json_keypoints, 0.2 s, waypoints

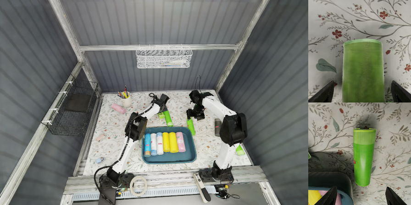R 352 -226 114, 0 1 -100, -4 -100 -1, 71. L 516 11 28, 52 -4 -86, 22 -96 17, 77. Camera -124 90 908, 63 -4 -77, -6 -100 0
{"right": {"points": [352.2, -227.8, 234.2, 353.7, -180.4, 114.9, 350.5, -271.8, 113.6]}, "left": {"points": [453.9, 15.0, 130.2, 526.4, -36.2, 35.9, 505.4, 57.3, 19.1]}}

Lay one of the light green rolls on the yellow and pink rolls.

{"right": {"points": [352.2, -227.8, 234.2, 353.7, -180.1, 114.9, 350.5, -272.1, 113.6]}, "left": {"points": [454.0, 15.0, 130.3, 522.3, -17.2, 32.7, 509.8, 38.1, 22.8]}}
